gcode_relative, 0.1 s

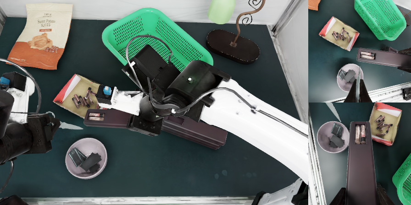R 226 24 205, 15 42 -90, 98 -18 8, 46. L 187 196 256, 59 -32 -74, -6 -94 35, 4. Camera -7 6 728, 47 -5 -88, -1 -100 5

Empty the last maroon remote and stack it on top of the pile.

T1 G91 G1 X10.2 Y4.9 Z-7.8 A1.7 B-0.4 C-1.9 S1.3
T2 G91 G1 X14.5 Y2.1 Z-2.7 A2.2 B-0.1 C-1.8 S0.0
